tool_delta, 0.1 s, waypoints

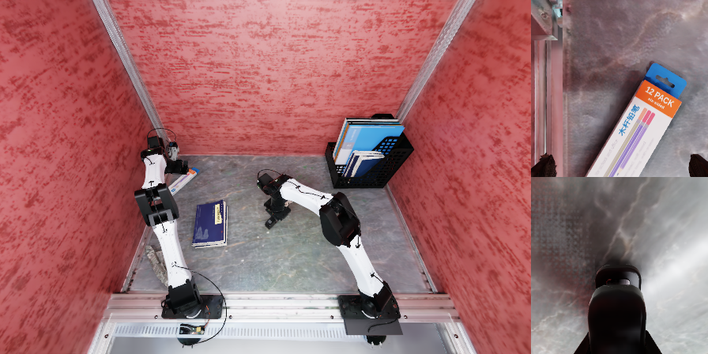R 53 857 465, -2 100 1, 72 2 -69, 27. L -425 803 692, 2 88 48, 100 -1 -3, 89. Camera 883, 1 78 63, 100 -1 0

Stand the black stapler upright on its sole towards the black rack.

R499499498500500500539 L490500518501504500501
